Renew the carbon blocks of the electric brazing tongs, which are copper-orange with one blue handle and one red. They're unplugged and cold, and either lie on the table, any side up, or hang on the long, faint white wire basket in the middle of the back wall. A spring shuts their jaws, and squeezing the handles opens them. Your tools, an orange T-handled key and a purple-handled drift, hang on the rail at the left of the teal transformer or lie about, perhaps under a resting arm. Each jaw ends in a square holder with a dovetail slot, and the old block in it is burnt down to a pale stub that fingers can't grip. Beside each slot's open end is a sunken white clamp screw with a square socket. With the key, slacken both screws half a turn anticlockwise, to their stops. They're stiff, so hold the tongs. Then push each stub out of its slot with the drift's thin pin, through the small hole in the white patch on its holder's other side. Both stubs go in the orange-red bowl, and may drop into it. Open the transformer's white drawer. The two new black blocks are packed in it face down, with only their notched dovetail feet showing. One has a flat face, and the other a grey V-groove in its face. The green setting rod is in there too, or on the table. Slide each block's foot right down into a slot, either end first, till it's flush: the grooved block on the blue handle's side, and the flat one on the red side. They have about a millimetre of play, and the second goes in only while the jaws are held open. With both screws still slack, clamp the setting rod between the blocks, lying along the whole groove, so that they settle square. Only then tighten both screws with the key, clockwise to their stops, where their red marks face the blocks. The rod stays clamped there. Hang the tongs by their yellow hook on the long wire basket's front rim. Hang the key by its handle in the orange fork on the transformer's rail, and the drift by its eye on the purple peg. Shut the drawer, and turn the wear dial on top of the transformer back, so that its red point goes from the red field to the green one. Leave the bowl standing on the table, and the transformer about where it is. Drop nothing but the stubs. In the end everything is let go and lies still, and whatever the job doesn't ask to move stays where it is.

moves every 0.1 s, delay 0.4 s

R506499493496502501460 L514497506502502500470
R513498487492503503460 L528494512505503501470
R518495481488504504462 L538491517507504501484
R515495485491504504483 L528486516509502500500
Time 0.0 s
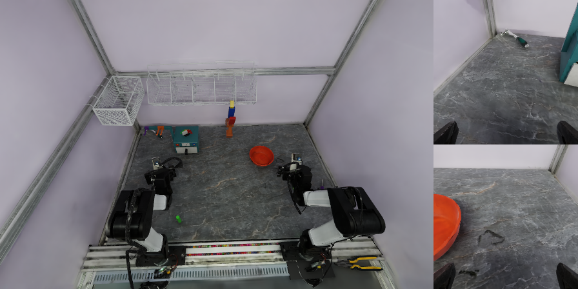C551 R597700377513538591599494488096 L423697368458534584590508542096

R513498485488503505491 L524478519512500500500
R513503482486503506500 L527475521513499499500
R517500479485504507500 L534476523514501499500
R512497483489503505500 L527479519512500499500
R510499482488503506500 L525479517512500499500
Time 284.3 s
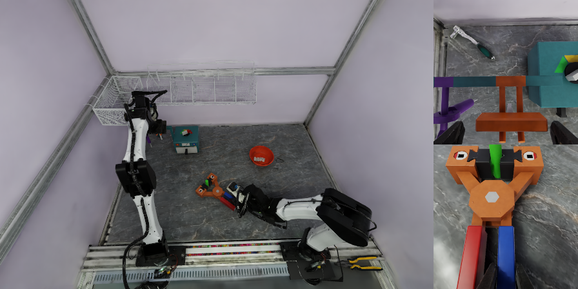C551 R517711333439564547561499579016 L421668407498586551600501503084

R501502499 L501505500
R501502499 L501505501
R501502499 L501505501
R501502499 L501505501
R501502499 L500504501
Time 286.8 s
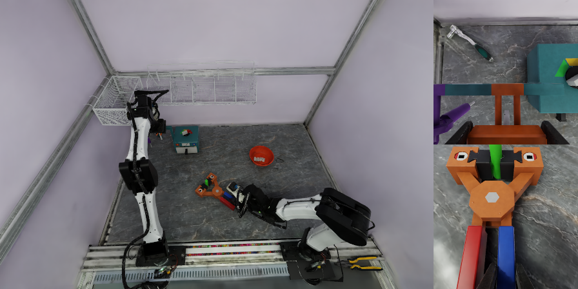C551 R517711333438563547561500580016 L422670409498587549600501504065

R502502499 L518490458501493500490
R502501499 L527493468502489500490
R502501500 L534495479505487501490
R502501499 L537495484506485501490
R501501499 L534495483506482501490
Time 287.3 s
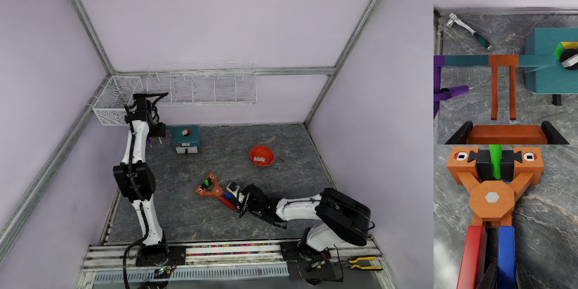C551 R517711333438563547561500580016 L423669399497588547600501505065

R501501499 L531494482507480500490
R502501500 L519492487507483500490
R502501500 L518493486506483500490
R501501499 L521495485506482501490
R501501499 L527498480505481501490
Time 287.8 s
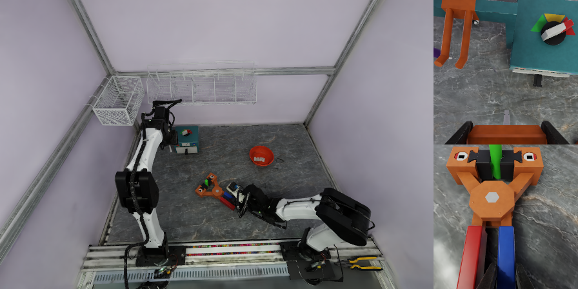C551 R517711333438563547561500580016 L440672389491590544599502517065

L522497482504485501490
R502501500 L520496481504484500490
R501501499 L518498478503482501490
L523502473502480502490
L518502476501484502490
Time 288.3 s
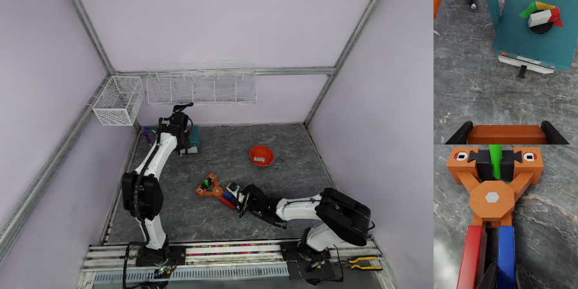C551 R517711333438563547561500580016 L454673384483588544595502532065

L517504476500483502490
L516507476499481502490
L522509475499480503490
L518507480499485503490
L517507479499484503490
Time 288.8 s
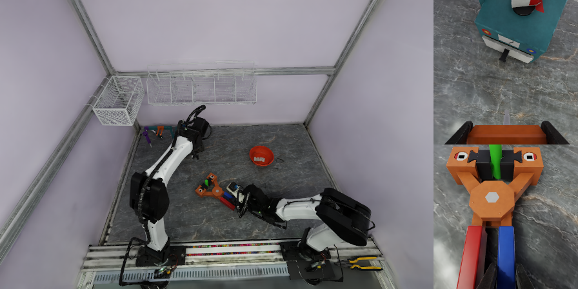C551 R517711333438563547560499580016 L468674378478587544589500546065

L516506478499482504490
L521507476500480504490
L515507478499485505490
L511509476498485505490
L507508479498485505490
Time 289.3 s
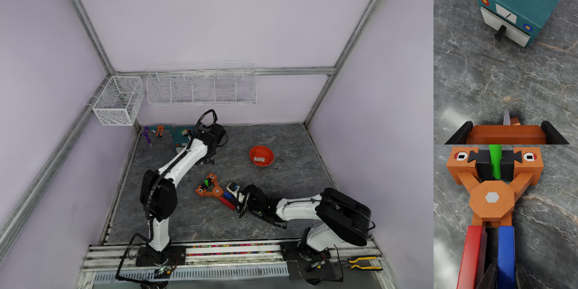C551 R517711333438563547560499580016 L479677372472587539580499560065

L507508481499485506490
L503508483498489506490
L497511485498492507490
L490511489498494507490
L487512491498496506490
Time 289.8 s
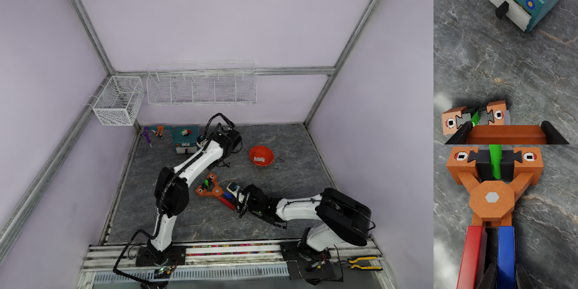C551 R517711333438563547560499580016 L492680367467588535569497572065

L487514492498497507490
L487515493498498507490
L488511495499499506490
L488511495499499506490
L488511495498500506490
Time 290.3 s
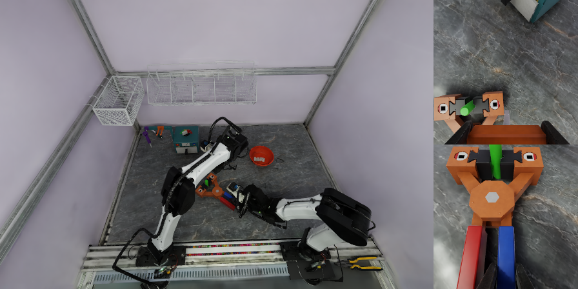C551 R517711333438563547560499580016 L496683364465588533564497577066

L488509495498500506490
L488506495499500506490
L488504494498500506490
L488503493498500506490
L488501494498500506490
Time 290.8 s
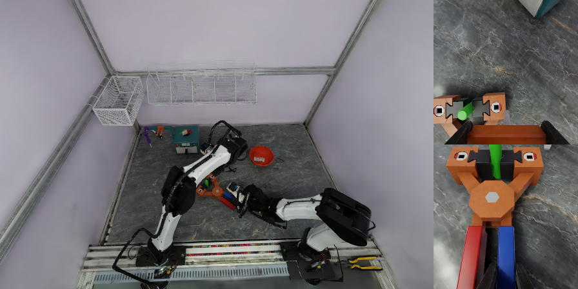C551 R517711333438563547560499580016 L496687364464588532563497578066

L488501493498500506490
L487501493498500507490
L488501493498500506490
L491499495498500505490
L494498497
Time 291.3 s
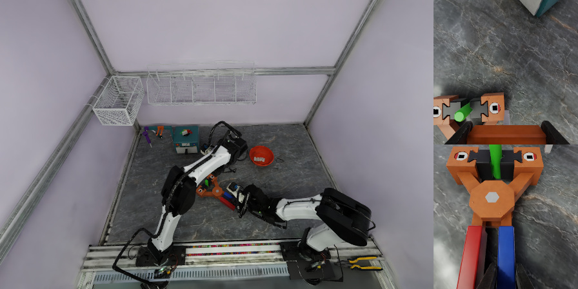C551 R517711333438563547560499580016 L496689364464588532563497578066

L497497498
L499497499
L500498500
L501498501
L501498501
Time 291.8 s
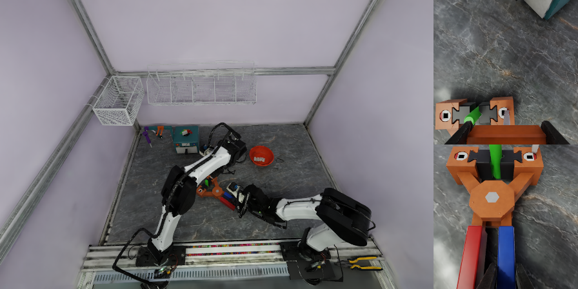C551 R517711333438563547560499580016 L493689363459586530563502578066

L501498501
L502498501
L502498501
L501498501
L501498501
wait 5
L501502498
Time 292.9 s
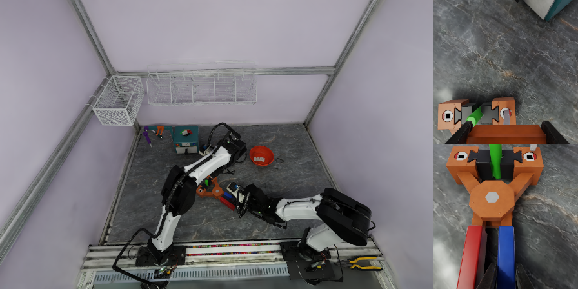C551 R517711333438563547561499580016 L493689362459586530563503578066

L502504497499501500490
L502504497
L502504497
L502505497
L501506497
L501507497499501501490
L501509498
L501511498498500502490
L500512498497500502490
L500514498497500503490
L500516498497500503490
L500516498497500503490
L500516498497500503490
L500516498497500503490
L500516498497500503490
L500513498497500502490
L500509498
L499507499
L499505499
L499501499
hold
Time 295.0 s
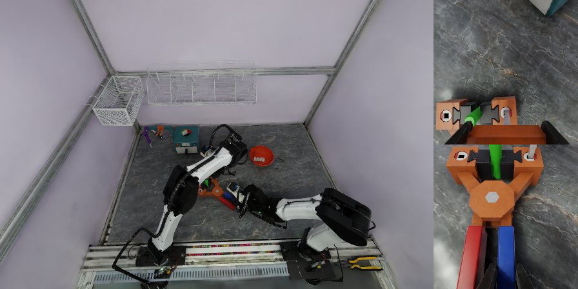C551 R517711333438563547561500580016 L493691362458586529563505577066

L500498499
L500498499
L500498499
L500498499
L500498499
L500498499
L500498499
L500498499
R501501501 L501499500500506500490
R502500502500498500490 L501500501500512500490
R502501502 L501500501500519500490
R503501502501497499490 L501496501500524500490
R503501502501496499490 L502496502500528500490
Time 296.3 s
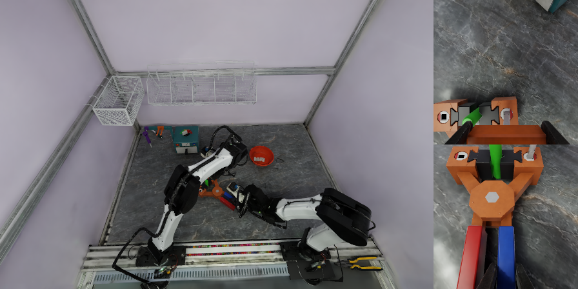C551 R517711333438563547561500580016 L493693362457586528563506577066

R504501503501496499490 L502497502499531501490
R504501503501495499490 L503497502499532501490
R504501503502495499490 L503497502499533502490
R504501503502495499490 L503497502499533502490
R504501504502496499490 L504497502499533501490
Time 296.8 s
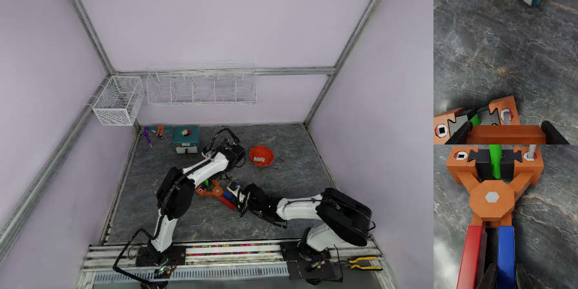C551 R517711333438563546560501580016 L493694362465586537578504563066

R505501504502496498490 L504497503500533501490
R505501505503496498490 L505497503500533501490
R505501505503496498490 L505497503501533501490
R505501505503496498490 L505497503501533501490
R505501505503496498490 L504497502501533501490
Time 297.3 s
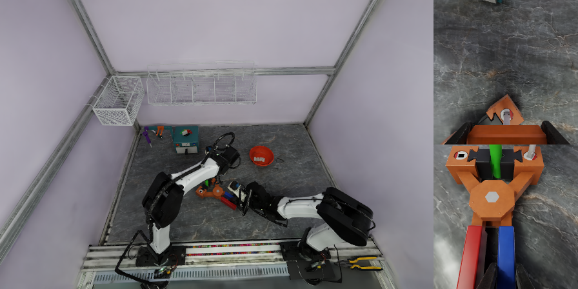C551 R518711334435563543557502582016 L493694361480587546594505533066

R505501506503496498490 L505497502501533501490
R505501506503496498490 L505498502502533501490
R505501506503496498490 L505498502502533501490
R505501506503496498490 L505498502503533500490
R505501507503496498490 L505498502503533500490
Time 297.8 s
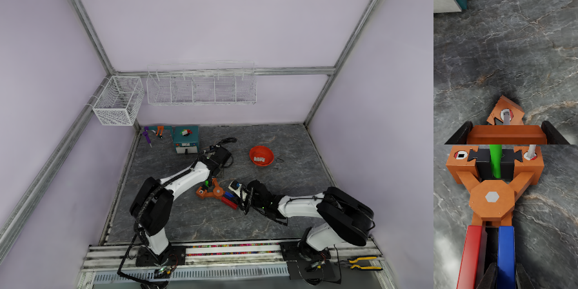C551 R519711334434563540553503584016 L493694361497588548600504498066

R505501507503496498490 L505498501503533500490
R505501508503496498490 L505498502504533500490
R504501507503496498490 L505498501504533500490
R504501508503497498490 L505498501504533500490
R503500508503497498490 L504498501504533499490
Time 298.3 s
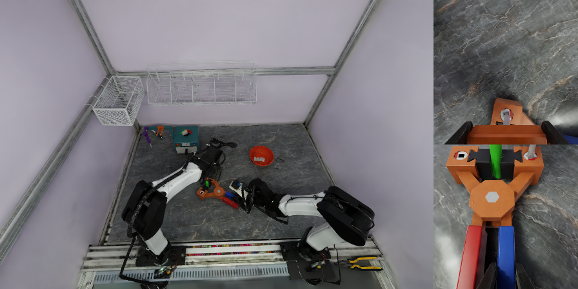C551 R520711335432563538550503586016 L493694361514588544593502465066

R503501509504497498490 L504498502504533499490
R504501510504497498490 L504498502504533499490
R504501510503497498490 L504498503505533499490
R504501510503497498490 L504498503504533499490
R504501510503497498490 L504497503504533499490
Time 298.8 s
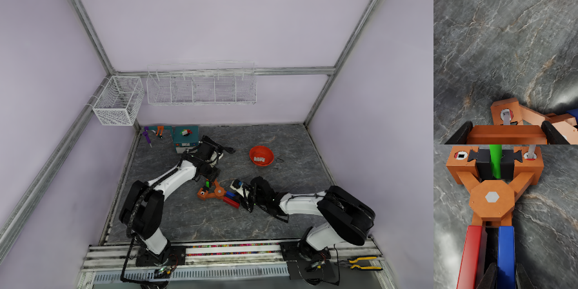C551 R521711335431563535547503588016 L494694361530588536576501435066

R503501510503498498490 L504497504504533499490
R503501510503498498490 L503497503504532498490
R503500510503497498490 L503498503505532498490
R503500510503497498490 L503498503505532497490
R503500511503497498490 L503497503505532497490
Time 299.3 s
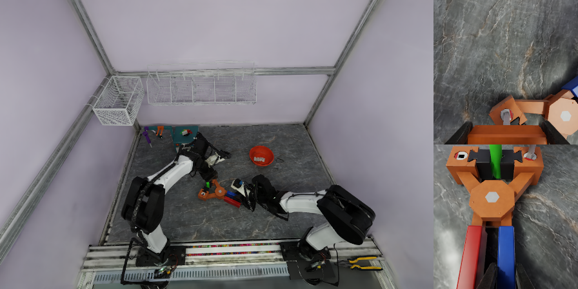C551 R522711336429563532543503590016 L494694360542588522548499412066

R503501510503498499490 L503497503504532497490
R502501510504498499490 L502497503504532497490
R501501509504499498490 L502498503504532496490
R501500509504499498490 L501498503505532496490
R501501509504500498490 L501498503505531495490
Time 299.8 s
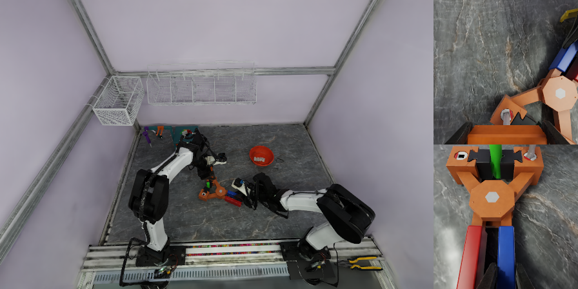C551 R523711337428563530540503591016 L494694360547588505515498401066

R501501509504500498490 L501497503504531495490
R501501508504500498490 L501497503504531495490
R501501506503500498490 L501498503504531495490
R501501505503500498490 L501497502504531495490
R501501504503500498490 L501497503503531494490
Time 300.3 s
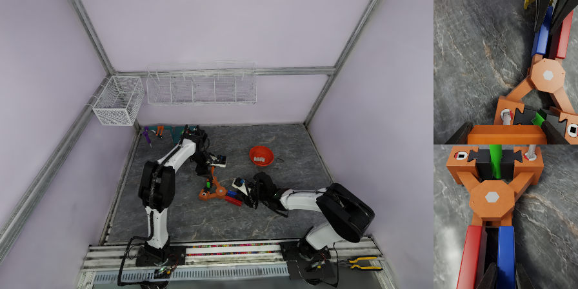C551 R523711337428563529539503592016 L494694360547587487479497402066

R501501504 L501497502503531495490
R501501502 L501497501503523495490
L501497499503515496490
R500501498 L499498496502510497490
R500501498 L499497496501508497490
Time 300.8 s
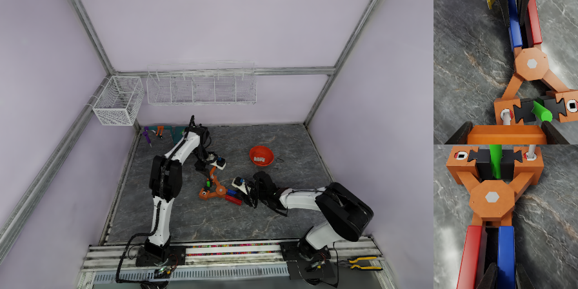C551 R523711338428563530540502592016 L495694361542587473450497414066

R499501498 L500497496501507497490
R499501497 L500497497501507497490
R499501498 L500497497501506497490
R499501498 L500497497500505498490
R499501498 L500497497500504498490
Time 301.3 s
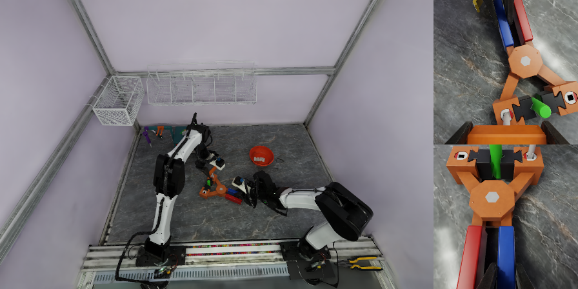C551 R523711340429563532541500591016 L495694362540586468438500422066

R500501498 L500497498500503498490
R499501498 L500497498500502498490
R500501498 L500497498
R500501498 L500498498
R499501498 L501498498
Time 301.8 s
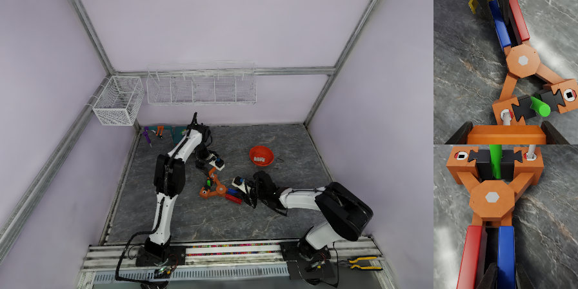C551 R523711340429563532541499591016 L495694362539586467435501424066

R500501498 L501498498
R500501498 L500498498
R499501498 L501498498
R499501498 L501498498
R500501498 L501498498
R496501495499503501490 L501499500500495499490
R493501492499507501490 L501500501500490500490
R492501490499510501490 L502500501500489500490
R491501489498513501490 L504501503500488501490
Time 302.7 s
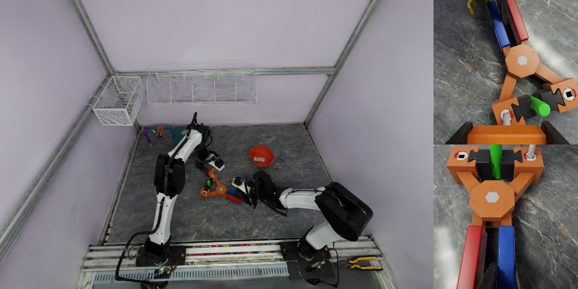C551 R523711340429563532540499592016 L495694362539586467434501425066

R492501490498515501490 L506501505500488501490
R492501490498516501490 L507501506500488501490
R492501491498517501490 L507501507500488501490
R493501492498517501490 L508501508500488501490
R496501495498513501490 L507501508499488501490
R499501497498509501490 L507501507498489502490
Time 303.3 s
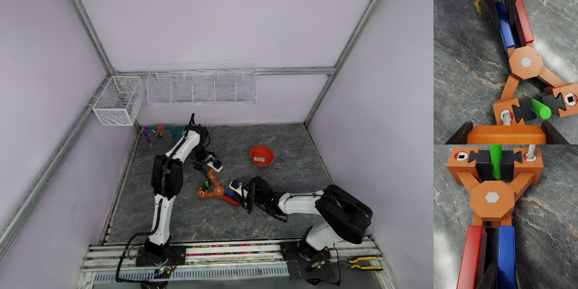C551 R519711336432563539548498588016 L493694360540586468435502424066

R501501499498505501490 L505498506498489502490
R501501499499504500490 L504496505498490503490
R501501499499503500490 L503492505498492502490
R501501500499503500490 L503489504499493502490
R501501500499503500490 L503487504499493502490
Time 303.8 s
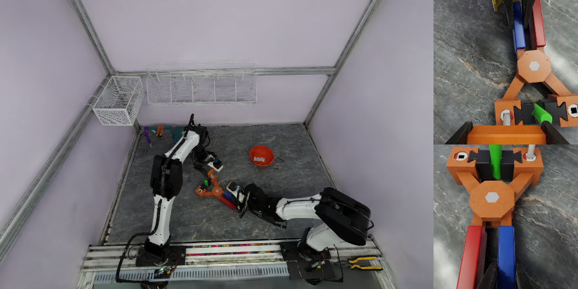C551 R517711334438563547559498581016 L494694361542585470437504423066

R501501499499503500490 L502487504499493502490
R501500500 L502486503499494502490
L502486503499494502490
L501489503499494502490
L499493502498494503490
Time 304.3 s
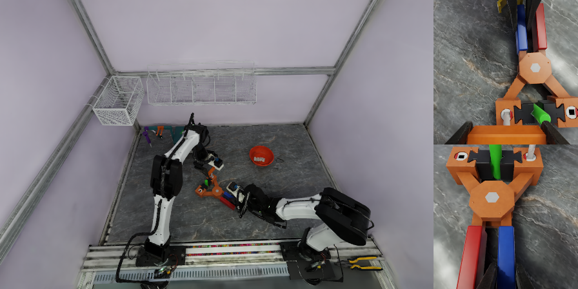C551 R517711334438563547560498580016 L494692361542585470438503421066

L496496503498493504490
L496497503498493504490
L496497504498493504490
L496498504498493504490
L496498504499494504490
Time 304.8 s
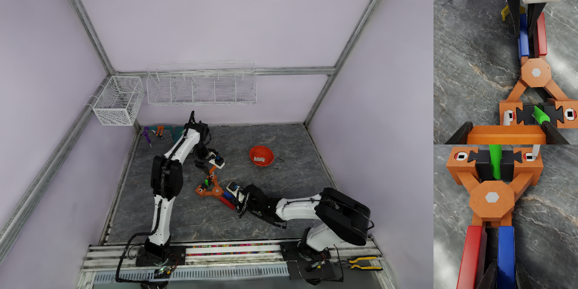C551 R517711334439563548560498580016 L496689361544585471438505421066

L496501502499496504490
L497502501499497503490
L497502501500499503490
L497502502
L497502502
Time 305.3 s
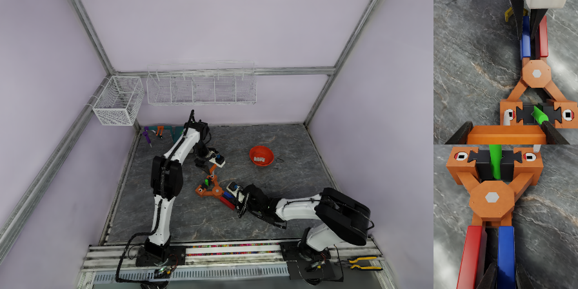C551 R517711334439563548561498579016 L496688362544585471441503419066

L498503501
L499503500
L500503500
L500503500
L500503500
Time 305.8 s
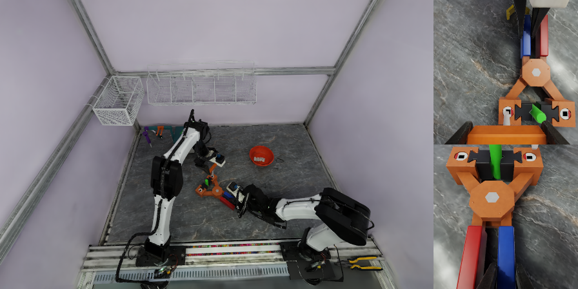C551 R517711334439563548561499579016 L495687362543586472443502418066

L500502500
L500502499
L500502499
L500502499
L500502499
L500502500
L500502499
L500492499499497500490
L500483498499493500490
L498477497499485500490
L498472497500478499490
L497469496501473498490
L497469500503470498490
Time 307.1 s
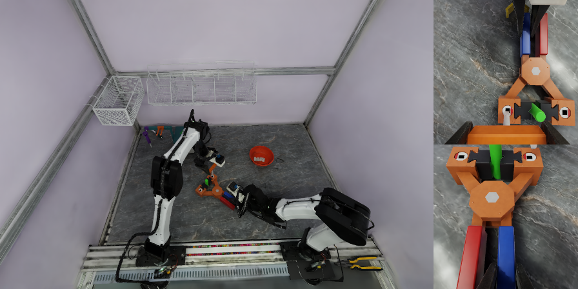C551 R517711334439563548561499579016 L495688362543586472442502418066

L499475504503468497490
L500482506503468497490
L500486507503467497490
L500487509504467497490
L499486511505467497490
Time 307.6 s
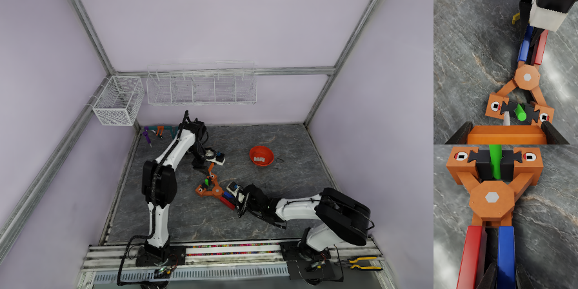C551 R517711334439563548561499579016 L493681358545587480464498407066

L499485513506467497490
L499486513506467498490
L499486513506467498490
L499486513507467498490
L500486512507467498490
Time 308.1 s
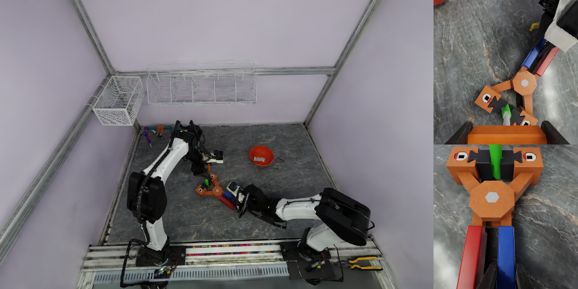C551 R517711334439563548561499579016 L491679354549587496499495400066

L499487513507467498490
L498487514507467498490
L498488515508466498490
L497487515508466498490
L497487515509466497490
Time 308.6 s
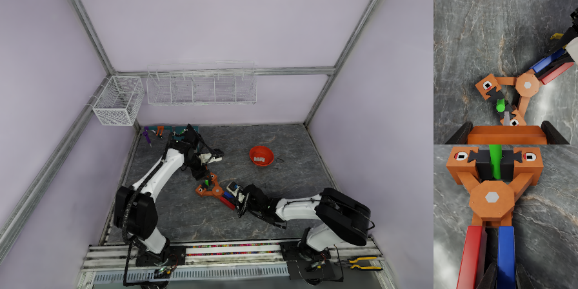C551 R517711334439563548561499579016 L488678351544589513535496406066

L496486516509465497490
L496486515509465497490
L496486515509465497490
L496486515510465497490
L495486514510465497490
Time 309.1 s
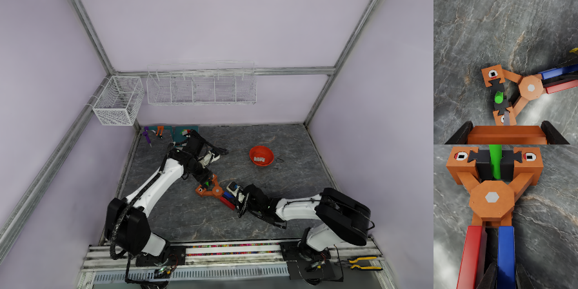C551 R517711334439563548561499579016 L487679349534590527565498424066

L494486514510465496490
L494486513510464496490
L493487512510464496490
L492488510509464497490
L491489509509464498490
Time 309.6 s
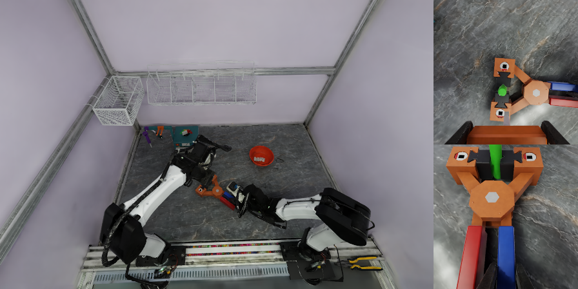C551 R517711334439563548561499579016 L486679347519591537587502451066

L490489508508464498490
L491489509508464498490
L492488510508464498490
L492487510509464499490
L492488508509464499490
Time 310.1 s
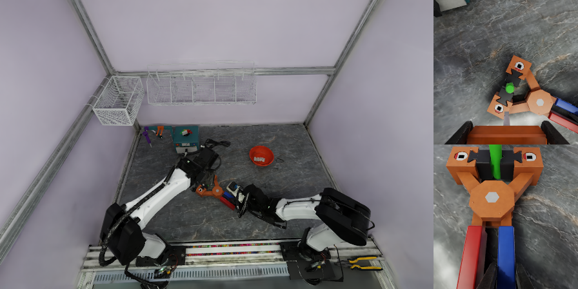C551 R517711334439563548561499579016 L484679346503590544599504485066

L491489506509465499490
L490491505508465500490
L490492505508465500490
L490492504508465501490
L489494503508466501490
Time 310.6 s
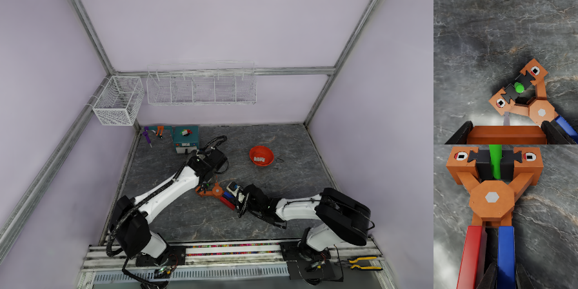C551 R517711334439563548561499579016 L483679344485589542597506522066

L489494501508466501490
L489498501507468502490
L490501501507470502490
L491506502507478502490
L493508503507485502490
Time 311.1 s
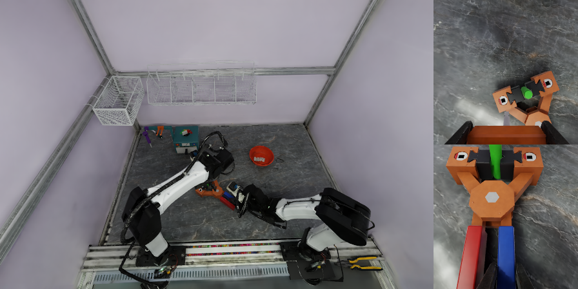C551 R517711334439563548561499579016 L481679343470589535583506556066

L494508505506491502490
L495509505505495503490
L496509507505497503490
L497509508506497503490
L498509508506498503490
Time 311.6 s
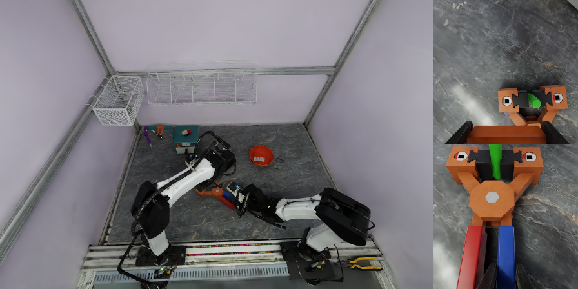C551 R517711334439563548561499579016 L480682342462588527564505576066

L498509508506498503490
L498508509505498503490
L498505509505498503490
L498502508505498503490
L497500507505498503490
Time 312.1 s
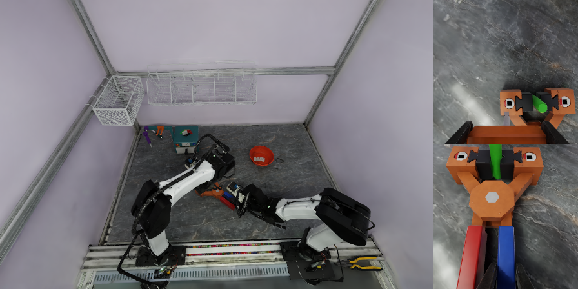C551 R517711334439563548561499579016 L479686341461588526563505578066

L496499507505499503490
L496500507505499503490
L496499507505499503490
L497499506504499503490
L498499505503499502490
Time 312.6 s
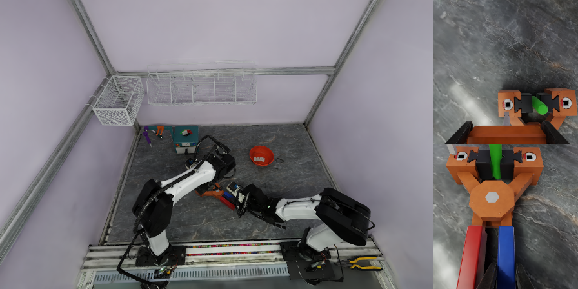C551 R517711334439563548561499579016 L480688341461588526562505578066

L499500503
hold
hold
hold
hold
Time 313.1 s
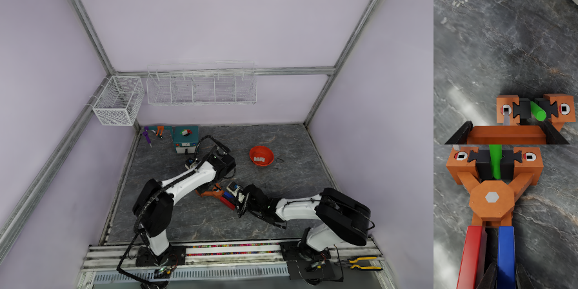C551 R517711334439563548561499579016 L479688343458586529562504579066

L501502499
L501505499499500501490
L501505499
L500504498
L500503498499501501490
L500503498
L500504498498501501490
L499505498
